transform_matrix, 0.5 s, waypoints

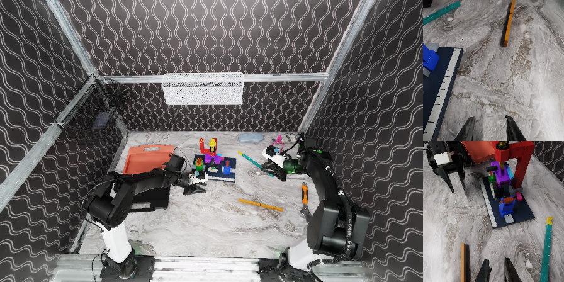R 346 -242 208, 31 76 -57, 93 -37 2, 16. L 319 24 70, 0 -82 -57, -100 1 -2, 34. Camera -82 -44 870, 66 4 -75, 3 -100 -3
right matrix: 0.195 0.930 0.311 0.346 0.536 -0.367 0.760 -0.242 0.822 0.019 -0.570 0.208; gripper: 0.016
left matrix: -0.022 -1.000 0.003 0.319 -0.569 0.010 -0.822 0.024 0.822 -0.019 -0.569 0.070; gripper: 0.034

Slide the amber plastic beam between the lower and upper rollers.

right matrix: 0.241 0.894 0.377 0.302 0.562 -0.446 0.697 -0.284 0.791 0.044 -0.610 0.221; gripper: 0.015
left matrix: -0.104 -0.992 -0.069 0.286 -0.785 0.124 -0.606 -0.053 0.610 -0.009 -0.792 0.062
